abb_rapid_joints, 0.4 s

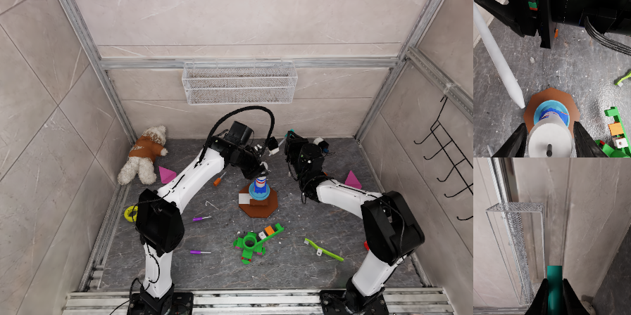R joints 24 102 60 39 17 89, 509 -142 268, 99 11 -2, -2 -2 -100, 15. L joints -33 112 108 -49 24 30, 385 -28 228, 22 -64 -74, -95 -32 -1, 48. Camera -122 67 897, 64 -1 -77, -1 -100 0
T_ROB_R: MoveAbsJ [24.0,101.5,60.3,39.4,16.9,89.4], vmax, fine, tool0;
T_ROB_R: g_MoveTo 14.5;
T_ROB_L: MoveAbsJ [-33.0,112.4,107.8,-49.3,24.0,30.2], vmax, fine, tool0;
T_ROB_L: g_MoveTo 47.8;

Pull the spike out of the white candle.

T_ROB_R: MoveAbsJ [20.0,99.5,54.6,43.6,9.4,82.5], vmax, fine, tool0;
T_ROB_R: g_MoveTo 0.0;
T_ROB_L: MoveAbsJ [-30.6,108.2,105.6,-51.1,24.7,31.0], vmax, fine, tool0;
T_ROB_L: g_MoveTo 48.8;
